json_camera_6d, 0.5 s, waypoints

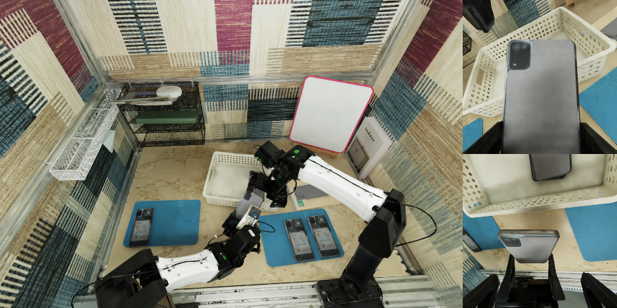R 104 157 758, -31 62 72, 90 44 1, 91. L 45 236 788, 20 -36 91, 87 49 1, 76. Camera 879, -2 -65 -76
{"right": {"position": [0.104, 0.157, 0.758], "rotation": [0.309, -0.654, 0.691, 0.898, 0.439, 0.014], "gripper": 0.091}, "left": {"position": [0.045, 0.236, 0.788], "rotation": [0.454, -0.789, -0.413, 0.869, 0.495, 0.010], "gripper": 0.076}}

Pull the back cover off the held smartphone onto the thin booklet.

{"right": {"position": [0.074, 0.182, 0.789], "rotation": [0.337, -0.642, 0.689, 0.880, 0.474, 0.012], "gripper": 0.091}, "left": {"position": [0.045, 0.236, 0.788], "rotation": [0.454, -0.789, -0.413, 0.869, 0.495, 0.010], "gripper": 0.060}}
